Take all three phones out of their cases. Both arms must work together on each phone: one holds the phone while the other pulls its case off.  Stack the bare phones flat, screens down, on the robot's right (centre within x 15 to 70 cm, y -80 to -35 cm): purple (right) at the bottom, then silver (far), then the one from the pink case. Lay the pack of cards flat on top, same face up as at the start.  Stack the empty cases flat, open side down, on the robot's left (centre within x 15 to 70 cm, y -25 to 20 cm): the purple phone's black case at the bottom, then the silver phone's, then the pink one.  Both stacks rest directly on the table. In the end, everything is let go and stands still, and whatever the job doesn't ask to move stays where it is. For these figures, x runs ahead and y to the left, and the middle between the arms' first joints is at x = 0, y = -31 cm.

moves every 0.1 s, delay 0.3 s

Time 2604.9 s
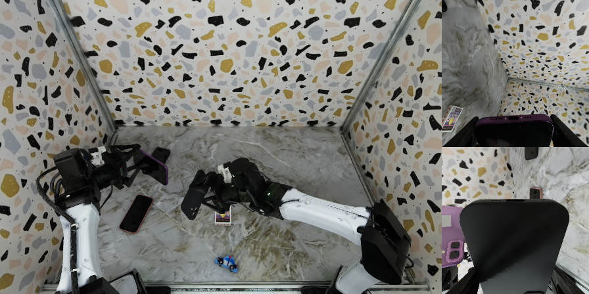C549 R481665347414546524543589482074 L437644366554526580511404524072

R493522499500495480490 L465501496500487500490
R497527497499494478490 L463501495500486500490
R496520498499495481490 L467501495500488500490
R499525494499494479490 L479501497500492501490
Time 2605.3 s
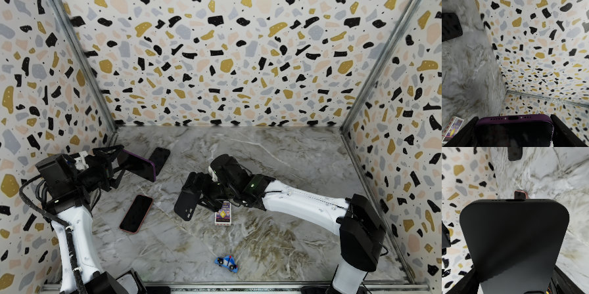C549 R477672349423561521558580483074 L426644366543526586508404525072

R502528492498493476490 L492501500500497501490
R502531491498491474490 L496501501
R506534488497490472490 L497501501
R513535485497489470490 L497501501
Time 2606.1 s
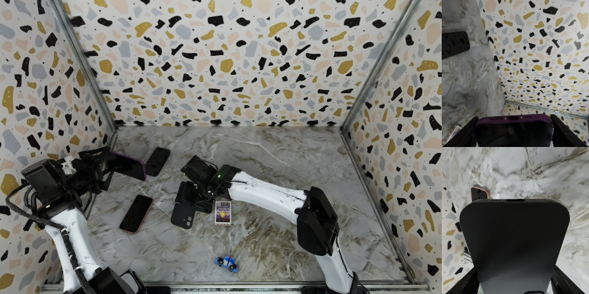C549 R471689349452587513586550491074 L417644364534526590505404526072

R532527476494486469490 L498500501
R535525476494486469490 L498500501
R535522477494487471490 L498500501
R532515480494490476490
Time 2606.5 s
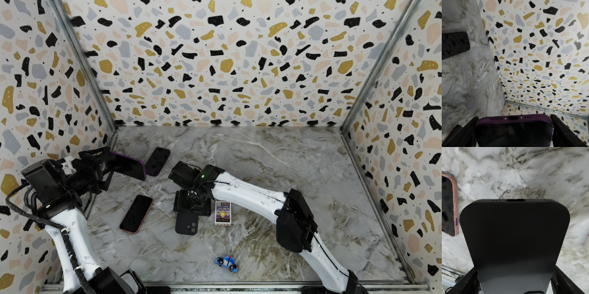C549 R473698346472596507596528501074 L417644364534526590505404526072

R528513483495493482490
R523512487496496487490
R519512489497498491490
R517511490496499492490
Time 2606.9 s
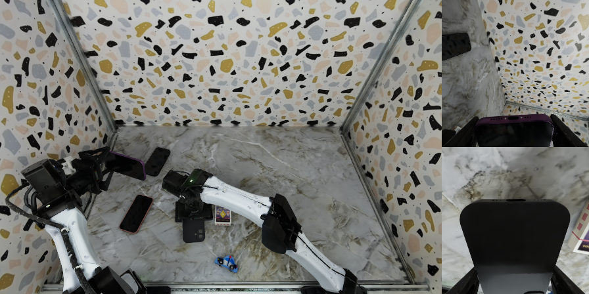C549 R477705343491600503599508511074 L417645364533527590505404527072

R513506491497499494490
R509501493498499496490
R509504492498499496490
R511505492498499495490
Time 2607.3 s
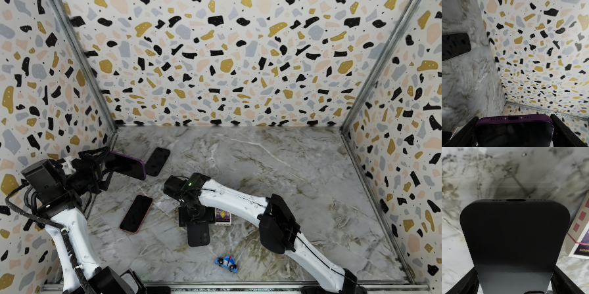C549 R480710341497600501599503512074 L417644364533527591505404526072

R511504492498499495490
R510499492498499496490
R510497492498499495490
R510495491498499495490
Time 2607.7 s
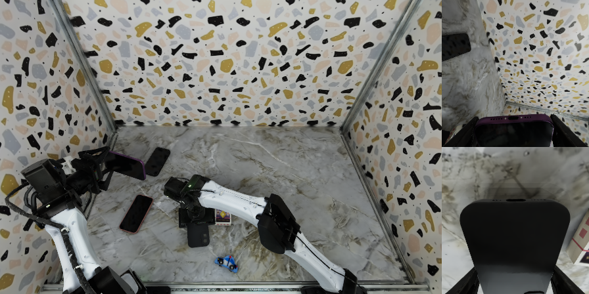C549 R480712342497600501599503512074 L417644364533527591505404526072

R510494491498499495490
R510494491498499495490
R510494491497499496490
R509494493498499496490
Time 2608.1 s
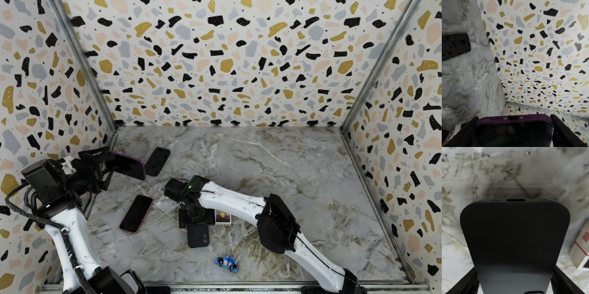C549 R480714342497600502599503513074 L417644364533527591505404526072

R509494494498499497490
R506494496
R503495498
R501495499
R500495500
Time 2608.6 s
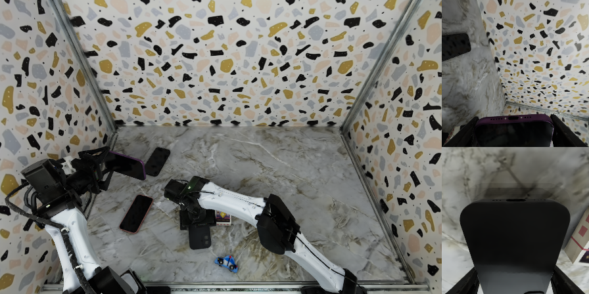C549 R482714340500600500599500513074 L417644364533527591505404526072

R499495500
R499495500
R499497500
hold
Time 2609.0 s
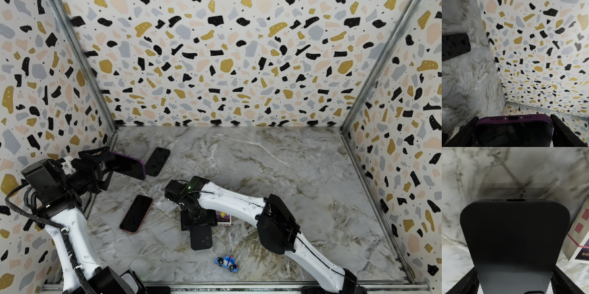C549 R482713340501600499599499514074 L417644364533527591506404526072

R500502500
R500503499
R500503500
R500503500
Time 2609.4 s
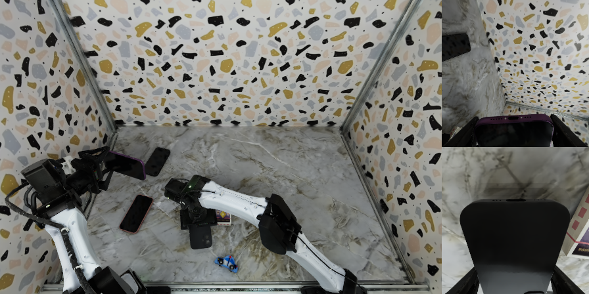C549 R482712340500600500599500514074 L417644364533526591506404526072

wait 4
R500504499
R500507499
R500509499
R499509500
R498506500
R498503501
R498500501
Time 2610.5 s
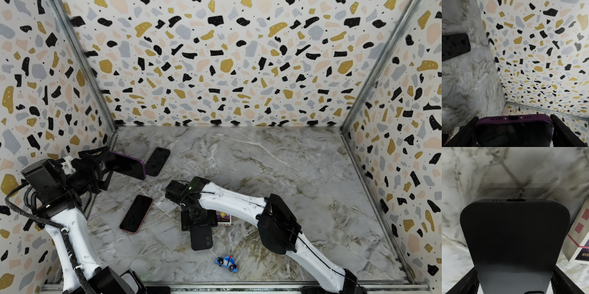C549 R483714340501600499599499514074 L417644364533526591506404526072

hold
hold
hold
R499503500
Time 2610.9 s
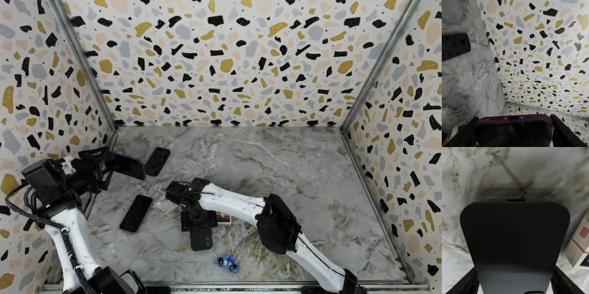C549 R482715340500600500599500514074 L417644364533526591506404526072

R499505500
R499505500
R500504499
R500503499
R501503499
R501503499
R501503499
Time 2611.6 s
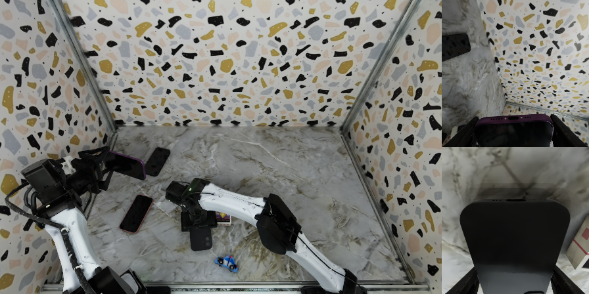C549 R482716340500600500599500514074 L417644364533526591506404526072

R500502499
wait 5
R500503500
R500505500
R501505500
R501505500
R501503500
R501502500
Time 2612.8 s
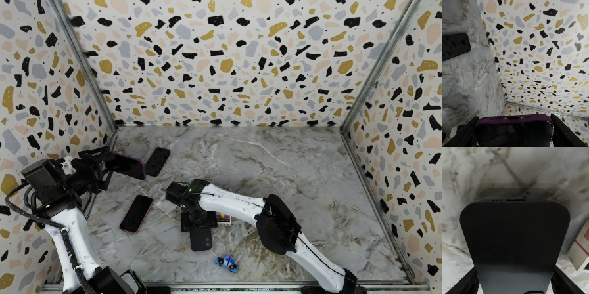C549 R482716340500600500599500514074 L417644364533526591506404526072

R501502500
R501502500
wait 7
R500504500
R500506500
R501505500
R501505500
R501504500
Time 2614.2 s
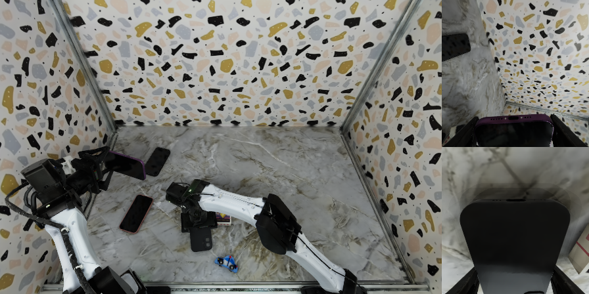C549 R482717340500600500599500514074 L417644364533526591506404526072

R501504500
R501504500
R501504499
R501504499
R501504499
R501504500
R501504500
R501504500
R501504500
R501503499
R501504499
R501505499
R501505500
R501505500
R501505500
R501505499
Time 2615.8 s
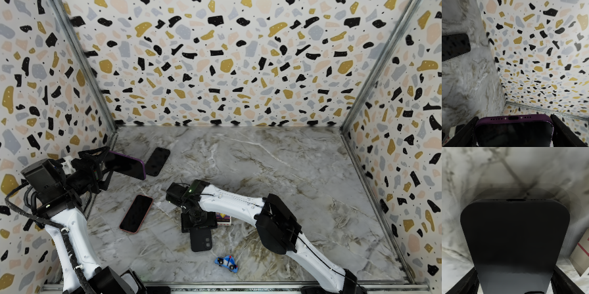C549 R482717340500600500599500514074 L417644364533526591506404526072

R501505499
R501505500
R501505500
R501504500
R501505499
R501505499
R501504500
R501504500
R501504500
R501504499500500499515
R501504500500500499515
R501503500500500499511
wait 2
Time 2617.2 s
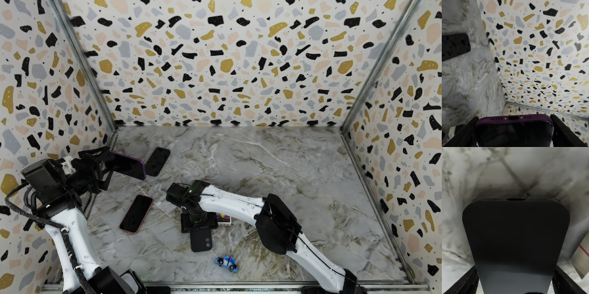C549 R482718340500600500599500514081 L417644364533526591506404526072

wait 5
R499491500
R499482500
R498473501
R499464501
R500460500
R502461499
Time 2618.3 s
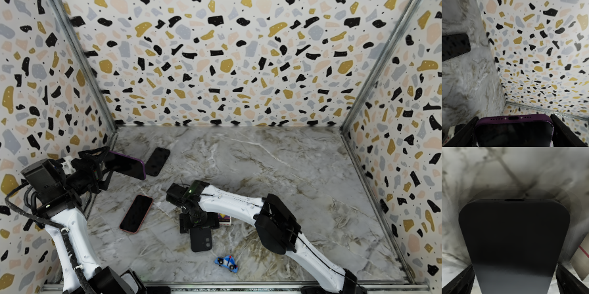C549 R482718340501600500599500514087 L417644364533526591506404526072

R504471498
R506483498
R507491497499500497500
R504492499
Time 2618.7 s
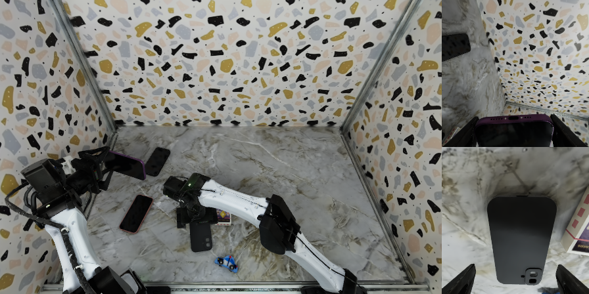C549 R480708341498600501599502514087 L417644364533526591506404526072

R502492499
R501491501
R500491501
R500492501
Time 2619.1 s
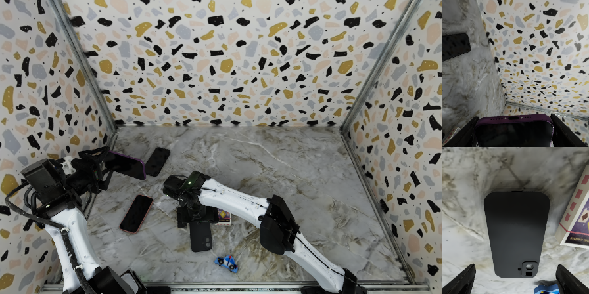C549 R482707340501600499599499514087 L417644364533526591506404526072

R500494501
R500498500
hold
R499498501
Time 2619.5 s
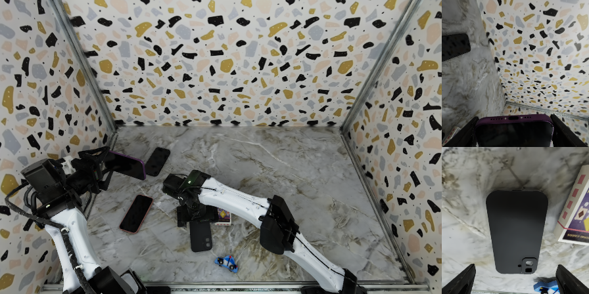C549 R482705340501600499599499514087 L417644364533526591506404526072

R499498501
R499498501
hold
hold
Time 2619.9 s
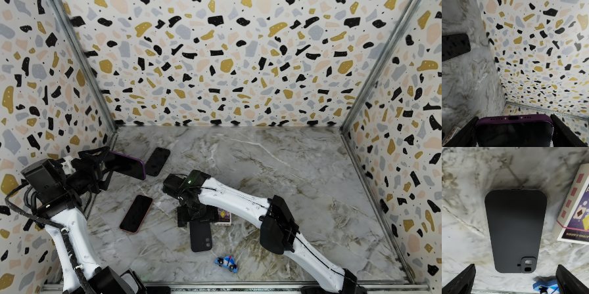C549 R482705340501600499599499514087 L417644364533526591506404526072

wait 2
R492497506501504508506
R484494511501508515506
R478490513501511521500
R471479517502513528500
R468469521503514532500
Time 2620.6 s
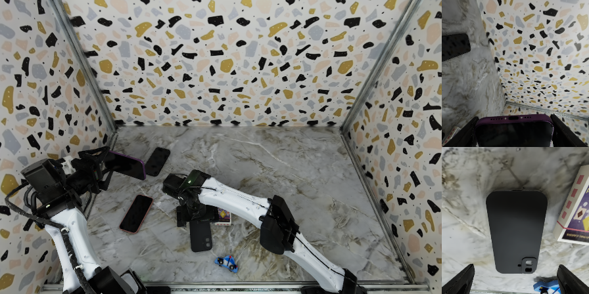C549 R482706340500600500599500513090 L417644364533526591506404526072

R466465522503514534500
R467463521502513535500
R469463519502512535500
R472461517501511535500
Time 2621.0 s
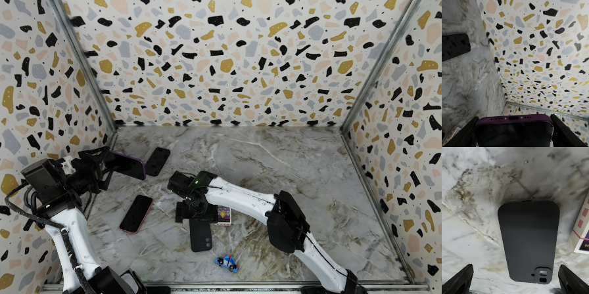C549 R478705343483599502599517502092 L417644364533526591506404526072

R472456518502510536500
R475451516502508536500 L515500503500505500490
R478448515503507536500 L531500505500510500490
R482453512503505530500 L531500505500510500490
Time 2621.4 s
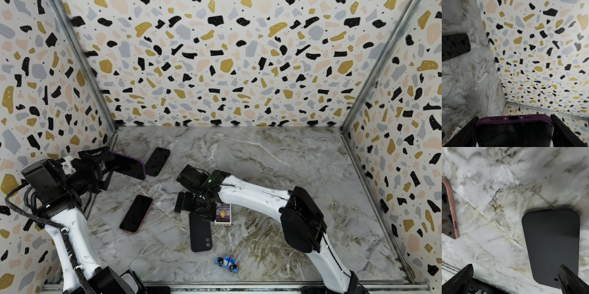C549 R474700347460591507591540490092 L417644364533526591506404526072

R485451509503504531500 L535500505500512500490
R488449507503503532500 L537500503500512500490
R492454505503502528500 L532500502500510500490
R494447506504501530500 L536500501500512500490
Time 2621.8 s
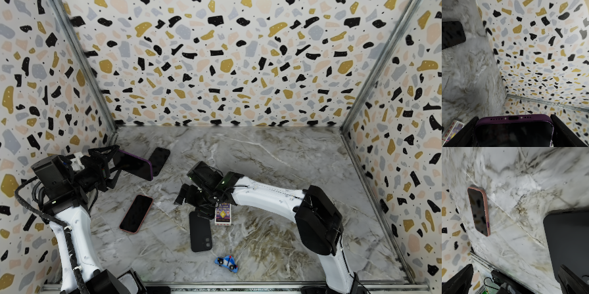C549 R471693350441580511578560483092 L424644366541527587508404525072

R495442505505501532500 L538500501500512500490
R497449502504500528500 L533500500500511500490
R501444500505499530500 L535500498500512500490
R504440497506498533500 L536500496500512500490
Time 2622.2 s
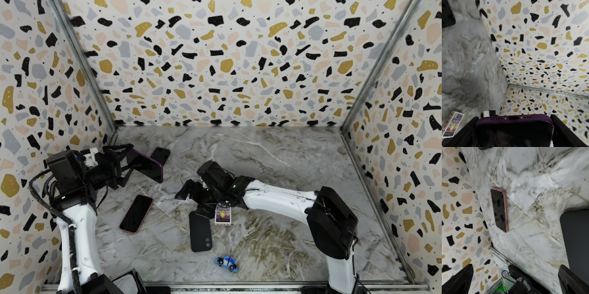C549 R472687350427567514564574479092 L435644367551527582512404524072

R505446496505498529500 L531500496500510500490
R509441493507497530500 L535500494500512500490
R513437489508496532500 L536500492500512500490
R515444488508496529500 L532500493500511500490
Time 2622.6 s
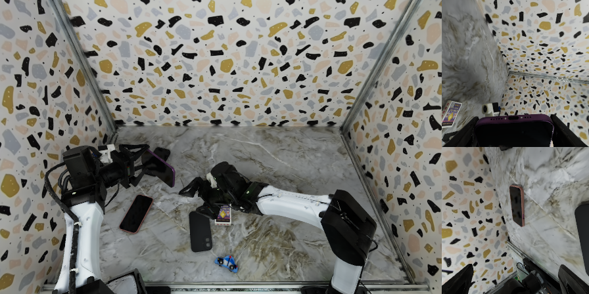C549 R475680349416553516549584477092 L447644366562527574515404522072

R518442485508495529500 L533500491500511500490
R521441482510494530500 L532500491500511500490
R524445479509494528500 L532500490500511500490
R527445476510493528500 L532500488500511500490
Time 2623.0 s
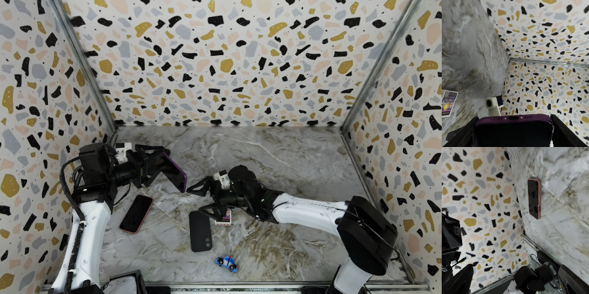C549 R480672346408536517532592477092 L457644365571527565518404520072

R528445474511492528500 L530500487500511500490
R532448470512492528500 L531500486500511500490
R535451467513492527500 L531500485500511500490
R536453465513492526500 L530499484500511500490
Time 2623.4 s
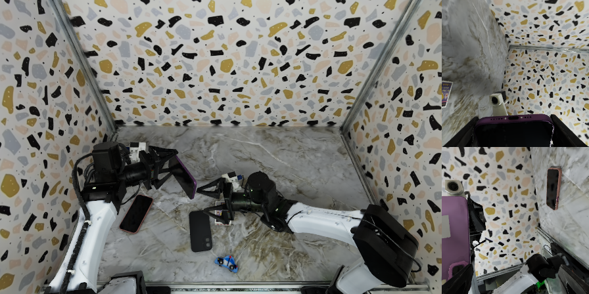C549 R487664341403518515515597479092 L468644361579527556521404518072

R538454463514491525500 L529499484500511500490
R530459471513493521500 L521499487500508500490
R530463469513493520500 L520499486500508500490
R533468466513492519500 L522499485500509500490
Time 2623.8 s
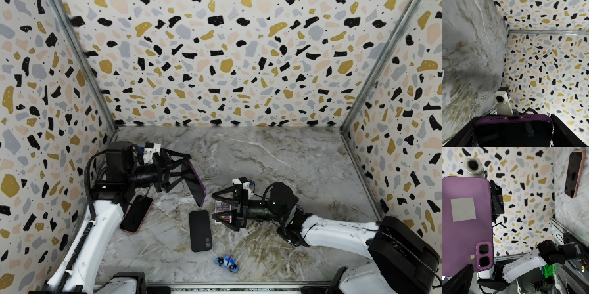C549 R496658332401500511498599483092 L478644357585527545523404515072

R539472461513492519500 L527499482500511500490
R533473467512493517500 L521499485500508500490
R522474476511495514500 L523499481500510500490
R514478485510497510500 L527499476500512500490
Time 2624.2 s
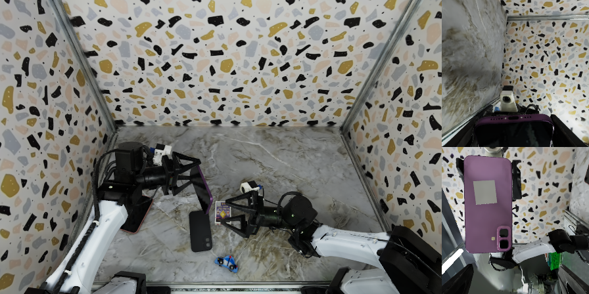C549 R504653325401486505486598487092 L485644353589528537525404513072

R511484490508498508500 L525499478500511500490
R510487491508498506500 L524499476500511500490
R509489491507498506500 L521499477500510500490
R509490492507499505500 L521499477500510500490
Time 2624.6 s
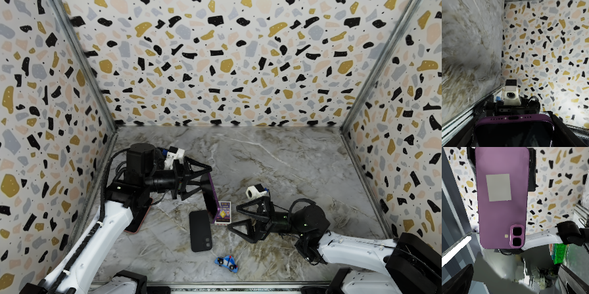C549 R509649320402478501478597491092 L493645347593528526526404510072

R508491492506499505500 L515499483500507500490
R506491494505499504500 L512499485500506500490
R503493497504500503500 L510499487500505500490
R501497499 L511499486500506500490
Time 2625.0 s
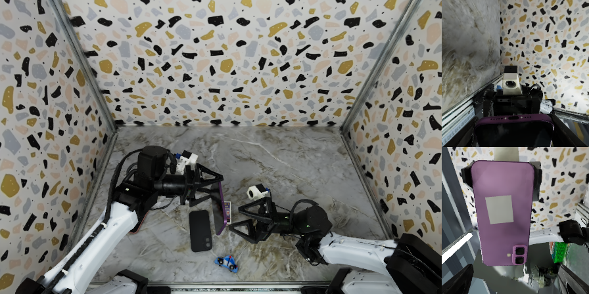C549 R510648319403476499477597493092 L500645340595528515527404507072

L509499487500505500490
L508499489500504500490
L507499489500504500490
L507499490500504500490
